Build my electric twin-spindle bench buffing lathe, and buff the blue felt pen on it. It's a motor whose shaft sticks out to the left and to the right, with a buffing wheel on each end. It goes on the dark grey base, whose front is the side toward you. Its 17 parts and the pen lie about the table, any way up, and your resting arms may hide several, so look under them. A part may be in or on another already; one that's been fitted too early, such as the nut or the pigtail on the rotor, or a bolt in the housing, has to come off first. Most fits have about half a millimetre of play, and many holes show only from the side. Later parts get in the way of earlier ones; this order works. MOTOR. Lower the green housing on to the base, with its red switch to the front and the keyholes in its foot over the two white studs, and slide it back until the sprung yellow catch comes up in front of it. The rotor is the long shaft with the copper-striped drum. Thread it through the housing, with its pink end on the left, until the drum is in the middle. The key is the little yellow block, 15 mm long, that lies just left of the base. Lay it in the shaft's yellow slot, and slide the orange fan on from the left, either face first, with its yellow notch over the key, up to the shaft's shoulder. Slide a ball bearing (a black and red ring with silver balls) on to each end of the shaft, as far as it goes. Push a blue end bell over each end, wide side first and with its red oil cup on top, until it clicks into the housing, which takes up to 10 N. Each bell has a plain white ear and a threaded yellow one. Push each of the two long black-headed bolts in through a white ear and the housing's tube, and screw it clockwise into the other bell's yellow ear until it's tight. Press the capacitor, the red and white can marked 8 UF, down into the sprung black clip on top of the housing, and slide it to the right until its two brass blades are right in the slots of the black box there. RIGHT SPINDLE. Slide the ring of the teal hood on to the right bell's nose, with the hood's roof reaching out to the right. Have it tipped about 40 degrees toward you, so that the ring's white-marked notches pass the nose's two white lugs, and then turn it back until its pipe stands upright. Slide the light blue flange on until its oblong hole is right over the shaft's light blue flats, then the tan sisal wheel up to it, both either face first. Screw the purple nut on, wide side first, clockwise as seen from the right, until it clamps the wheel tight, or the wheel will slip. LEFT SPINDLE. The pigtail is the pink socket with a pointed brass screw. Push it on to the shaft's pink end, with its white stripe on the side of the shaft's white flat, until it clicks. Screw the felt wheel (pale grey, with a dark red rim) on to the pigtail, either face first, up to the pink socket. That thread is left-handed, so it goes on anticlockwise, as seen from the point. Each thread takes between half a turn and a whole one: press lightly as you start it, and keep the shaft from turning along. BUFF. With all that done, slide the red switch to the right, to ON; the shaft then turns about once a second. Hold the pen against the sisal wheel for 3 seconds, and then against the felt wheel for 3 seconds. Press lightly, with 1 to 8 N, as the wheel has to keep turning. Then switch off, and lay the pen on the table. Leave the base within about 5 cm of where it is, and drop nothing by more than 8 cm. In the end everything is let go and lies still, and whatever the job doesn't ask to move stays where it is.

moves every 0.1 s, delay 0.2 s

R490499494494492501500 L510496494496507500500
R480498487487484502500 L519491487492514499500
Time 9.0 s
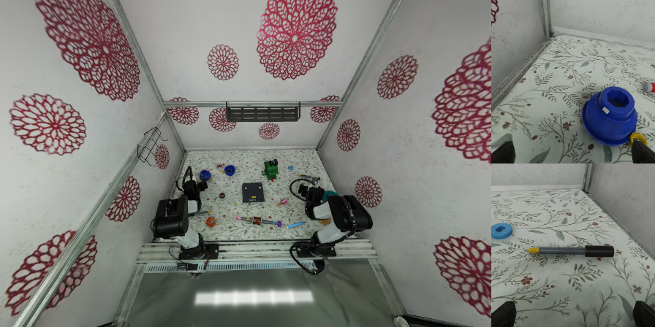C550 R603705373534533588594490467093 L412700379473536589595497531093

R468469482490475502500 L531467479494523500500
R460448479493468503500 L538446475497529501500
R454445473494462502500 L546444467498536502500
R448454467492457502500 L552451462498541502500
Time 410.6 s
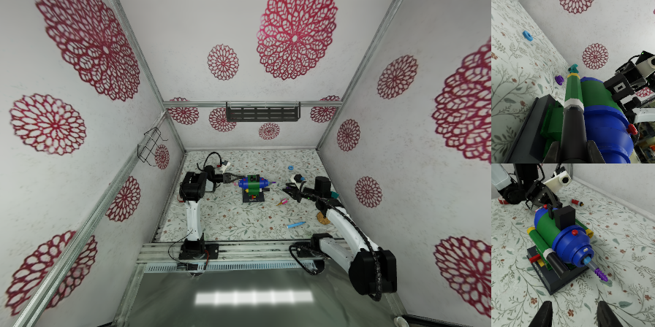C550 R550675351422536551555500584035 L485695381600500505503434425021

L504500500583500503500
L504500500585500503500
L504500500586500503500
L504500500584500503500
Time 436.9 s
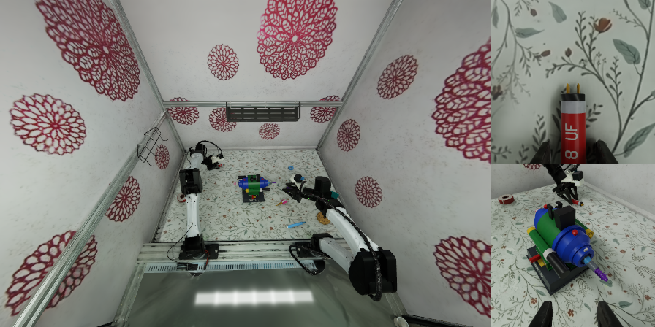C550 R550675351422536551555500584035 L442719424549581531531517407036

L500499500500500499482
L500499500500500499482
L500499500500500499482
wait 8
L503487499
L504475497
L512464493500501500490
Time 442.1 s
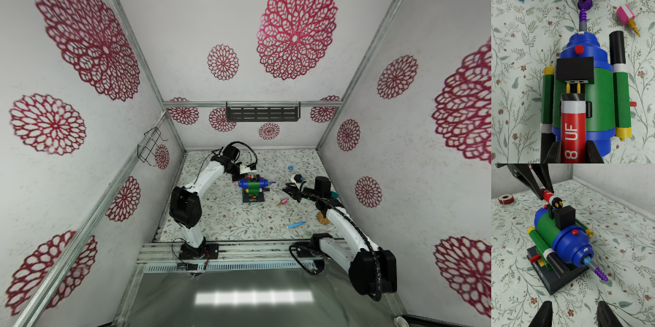C550 R550675351422536551555500584035 L497677369557580519505520402019

L500521500496500502490
L499519499496500503490
L499517499496500503490
L499517499496500503490
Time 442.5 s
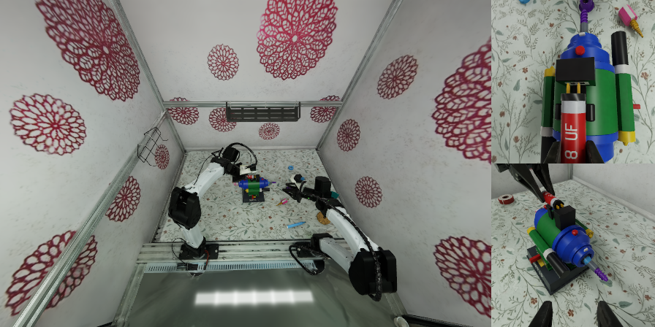C550 R550675351422536551555500584035 L498678369558579520505521402019

L498517499496500503490
L498517499496500503490
L498516499496500503490
L499513500497500502490
L499507500
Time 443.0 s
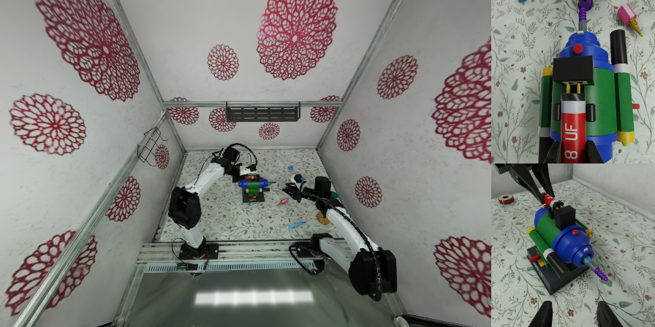C550 R550675351422536551555500584035 L497680369557580519505519402019

L500504500
L500504500
L500504500
L500504500
L500504500
L500504500
L500504500
L500504500
L500504500
L500503500
L502501500
L504498500
L507497500
L511496500499501500490
L513496499500502499490
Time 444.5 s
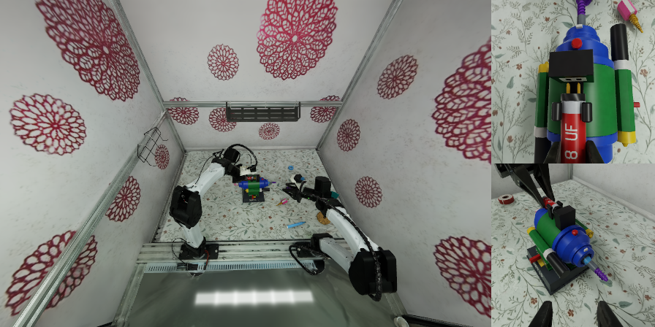C550 R550675351422536551555500584035 L497681369557580518505518402019

L514495499
L512495499
L511495499
L511495498
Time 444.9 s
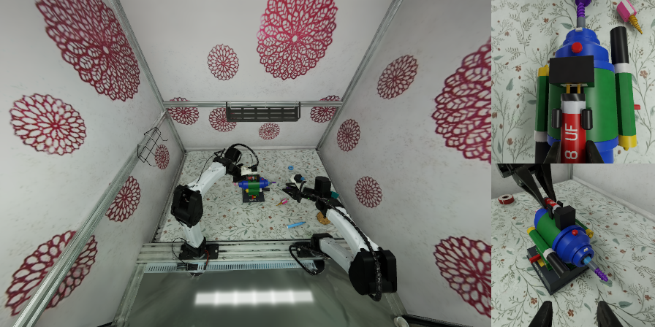C550 R550675351422536551555500584035 L499681369556581517504518402019

L510496499500501497490
L510495499500501497490
L510495499500501497490
L510495499500501497490
L510496499500501497490
L510495499500501497490
L510495499500501497490
L510495499501502497490
L510495499500502497490
L510496499500501497490
L510495498500500497490
L510495498501498497490
L510495498500499499490
L510495499501501501490
L510495499501503500490
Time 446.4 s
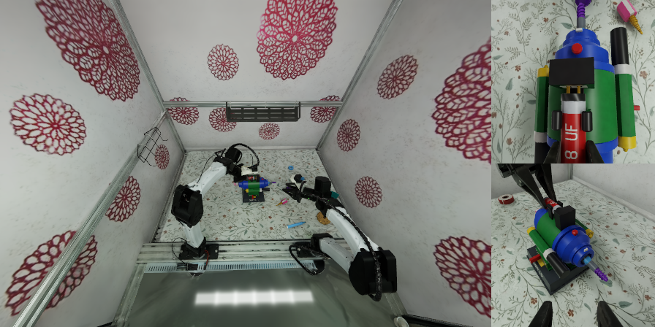C550 R550675351422536551555500584035 L499681369556581517505518402019

L509495500500505498490
L507496499500505496490
L505496499500504494490
L505496498500501493490
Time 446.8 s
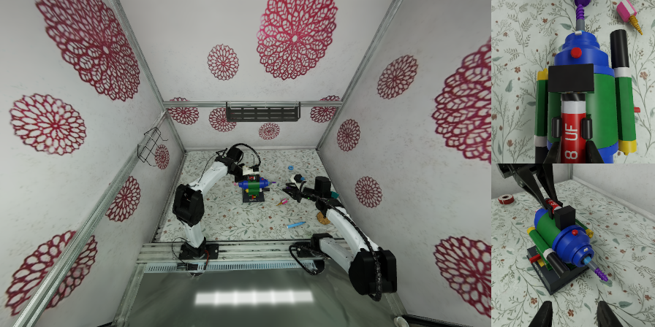C550 R550675351422536551555500584035 L500681370555582517503518402019

L505496498501499493490
L505496498501499496490
L505496498500500499490
L505496498
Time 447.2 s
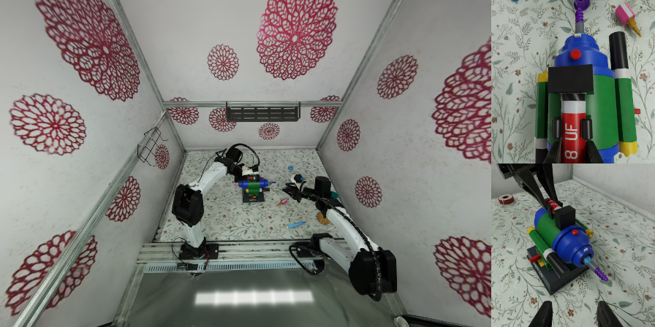C550 R550675351422536551555500584035 L500681370557580517503519402019

L505496498
L505495498
L505496498
L504496499
L504496499
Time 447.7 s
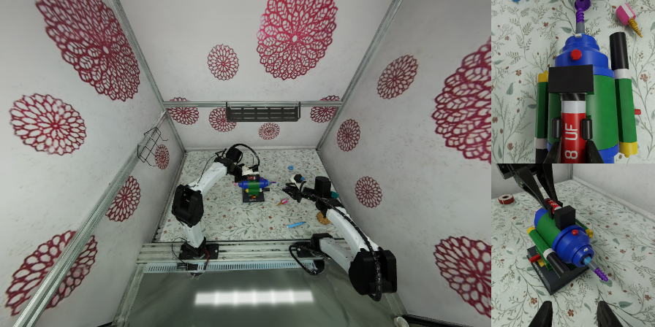C550 R550675351422536551555500584035 L500681370557580517504518402019

L504496499
L504496499
L504496499
L504496499
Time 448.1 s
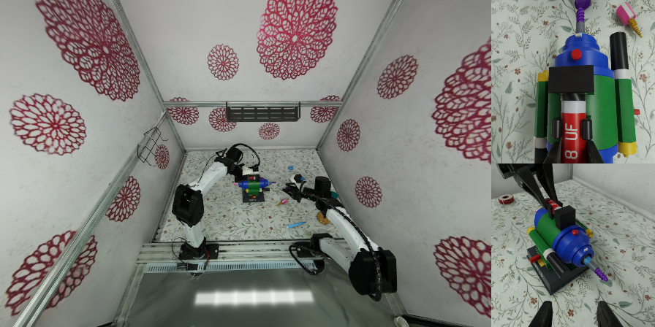C550 R550675351422536551555500584035 L500681369556581517504518402019

L504496499
L503496499
L503496499
L503497499
L503497499
L503497499
L503497499
L503497499
L503497499
L503497499
L503497499
L502497500
L502497500
L502497499
L502497500
R515512498497497489493 L502497500500501498514
R529524497494494478493 L502497500500501498512
R548528501487494470493 L502497500500501498510
R558529501482493466500 L498498504
R564532497477493464500 L497499504501498500500
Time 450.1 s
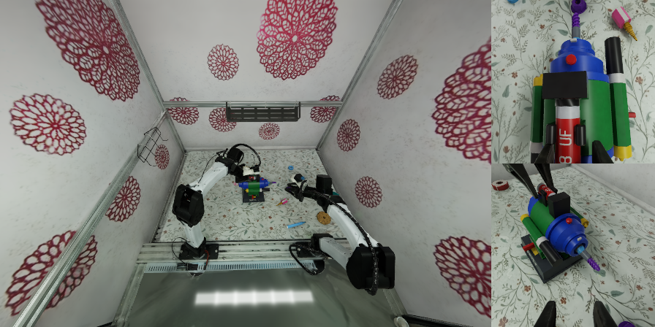C550 R557678354428549549554495584027 L502681368557580515503517401030

R566534491473492463500 L496499503
R566535487471492463500 L492499503500498502500
R567533486471492463500 L489499502499497503500
R569530486471492463500 L485488502499496501500
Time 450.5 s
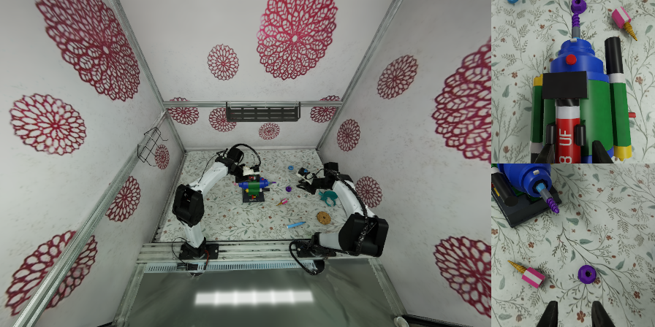C550 R578684361449579535549493587026 L502681368557580515503517401030

R571527486471493463500 L480477501500496499500
R572525488472493462500 L474471499501492493500
R572523488471493462500 L467468496502488489500
R573521489471494462500 L452477488502481484500
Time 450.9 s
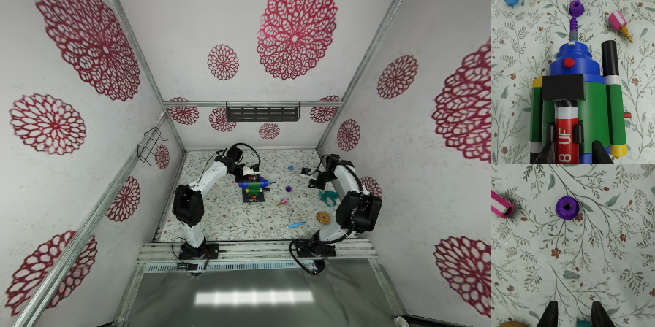C550 R598692364480597515542495591026 L502677367561578513502515401030

R574519490472494462500 L444486483501476480500
R570518489473495465500 L440496478500473477500
R566516490473495467500 L441497480501471474500
R554514490476496474500 L441499482503470474500
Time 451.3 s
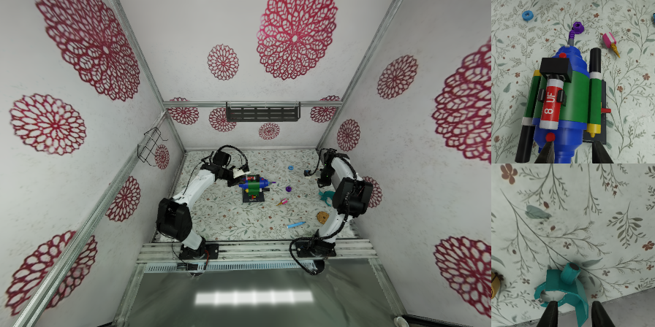C550 R618699368515599495537499593026 L489674358573564522520510403030

R543512490479496479500 L441500483504470475500
R527505486484497487500 L449501489504474481500
R517499485488498492500 L456502494504477486500
R510496486490499495500 L471501502503483493500
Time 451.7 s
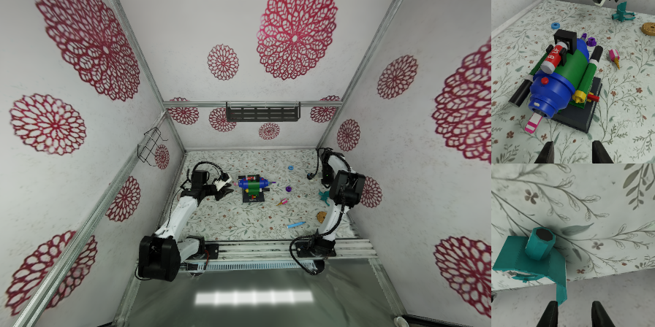C550 R630705370536592482535505594026 L473676347580543543547502411030

R508497486491499497500 L480503506501487497500
R506498485491499498500 L485503508500490500500
R505500484490499498500 L485506508499491502500
R504501486491499499500 L485509507498491503500
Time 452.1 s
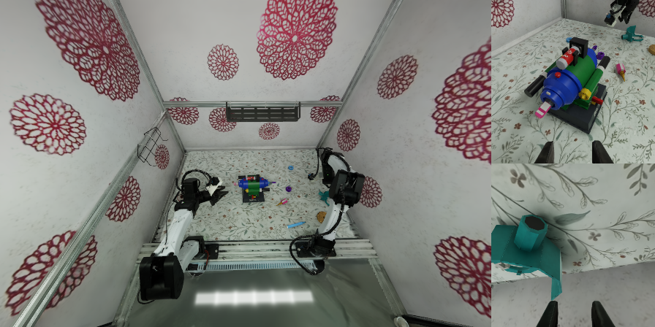C550 R632704370539590482534504594026 L469673346580534549552500415030

R502501489493500499500 L485510508498490503500
R500500493496500500500 L486510507498491503500
R500499497 L489508506499492503500
L492504506500494503500
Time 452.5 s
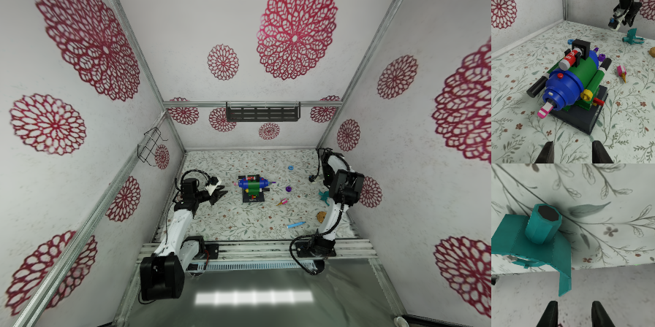C550 R633705367540588475534511593026 L468675346579534551554499416030

L495502504500496502500
L497501503
L498501501
L500500500
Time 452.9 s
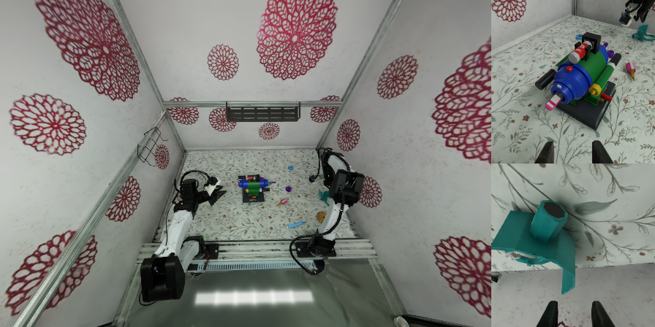C550 R633704367540588475534511593026 L466676348575536555559500419030

hold
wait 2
R504510500501499500500
R509519499502498499500
R512528495501499499500
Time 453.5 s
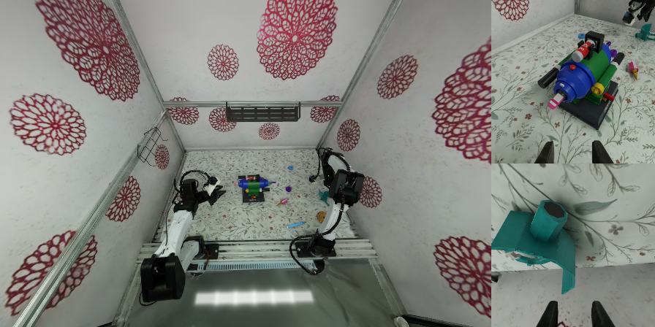C550 R633704367540588475534511593026 L466676348575537555559500419030

R513530492
R512523496
R509519498502499499500
R506511501
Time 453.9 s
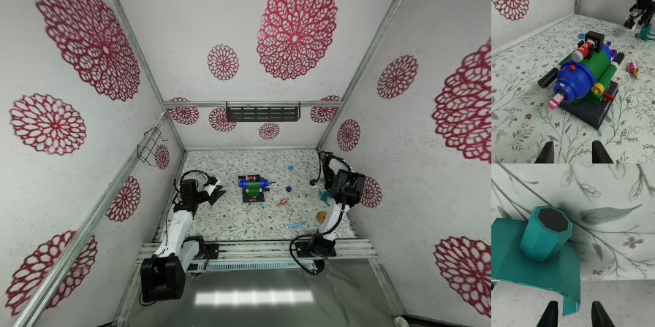C550 R636713363539588473534513593026 L466676348575537555559500419030

R503507502
R501505500
R500505499
R500505498
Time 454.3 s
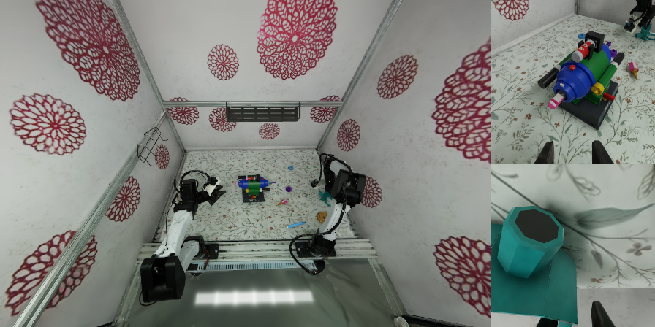C550 R638714364540588476534511594026 L466676348575537555559500419030

R499505498
R500503499
hold
hold
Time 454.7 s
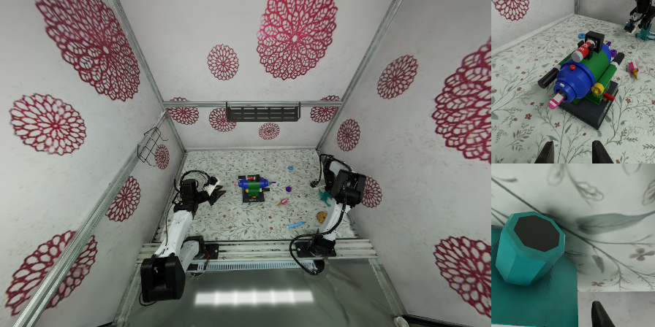C550 R638715363540588475533511594026 L466676348575537555559500419030

hold
hold
hold
R499500499499500500474
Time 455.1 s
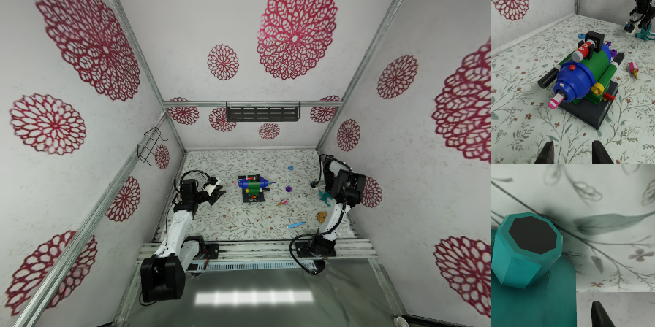C550 R638715363540588476533511594026 L466676348575537555559500419030

R499500499499500500474
R499500499499500500491
hold
hold
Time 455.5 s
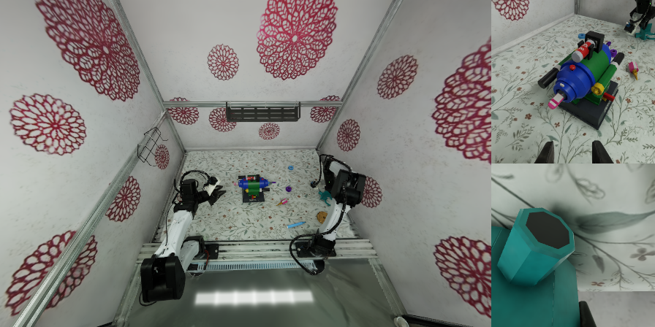C550 R638715363541588475533511594005 L466676348575537555559500419030

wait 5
R497488501501500502496
R495476501501499504496
R487469507507498508496
R479466514513496512496
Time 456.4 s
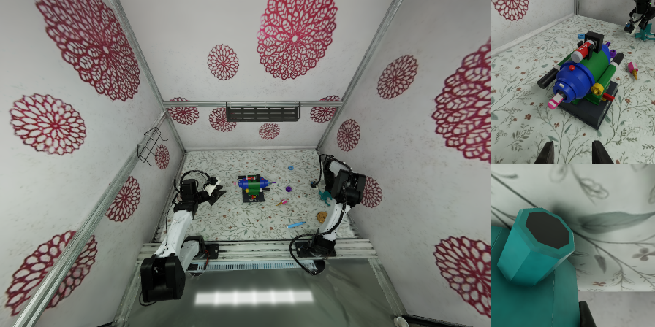C550 R638714363540588474533513594005 L466676348575536555559500419030

R465468516520493518496
R456466519527491522496
R448467519532488525496
R444470522536486527496
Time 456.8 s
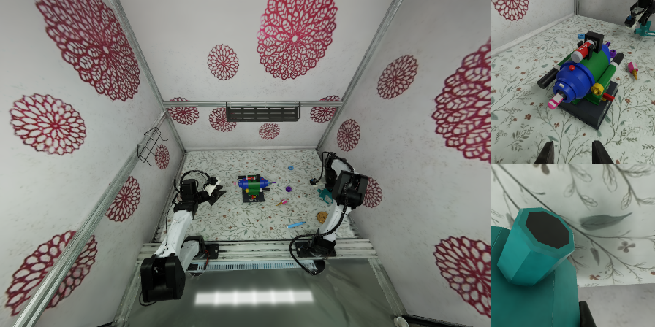C550 R631708365528595485530507595005 L466676348575536555559500419030

R442471526538484528496
R441470530540482529496
R441467532541480528496
R441465532542478527496
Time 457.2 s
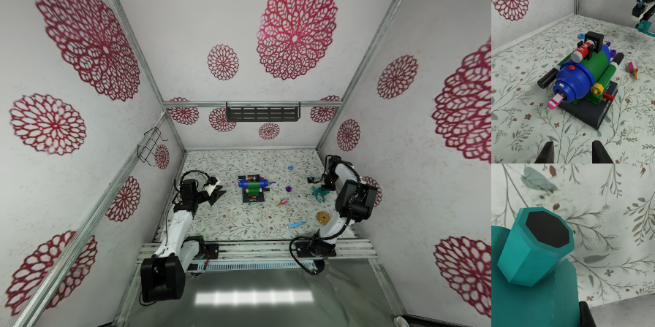C550 R615703365502599512520488597005 L466676348575536555559500419030

R440462531543476526496
R440459531543474526496
R441457529544473525496
R442454528544472525496
